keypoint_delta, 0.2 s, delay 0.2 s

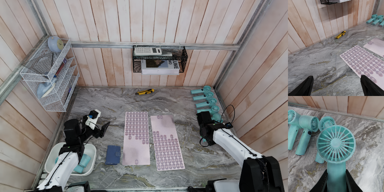R 413 793 382, 55 78 30, 33 13 -93, 31. L -209 713 429, 47 30 83, 84 12 -52, 80. Camera 896, 2 76 64, 100 -3 0

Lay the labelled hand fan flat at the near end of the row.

R538525512549488437518481492 L474497495477521512468561476
